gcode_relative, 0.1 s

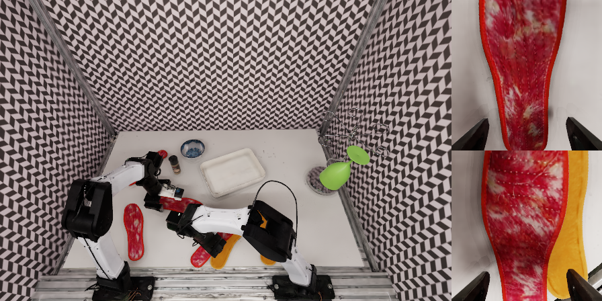R 146 9 29, 6 -20 -98, -67 -73 10, 81. L 314 217 34, -5 -16 -98, -99 17 3, 83. Camera -117 -56 896, 63 1 -78, -1 -100 -2

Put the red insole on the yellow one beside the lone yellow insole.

T1 G91 G1 X0.2 Y0.2 Z-1.8 A0.0 B0.0 C0.0 S81.7
T2 G91 G1 X0.0 Y0.1 Z-2.7 A0.0 B0.0 C0.0 S84.1
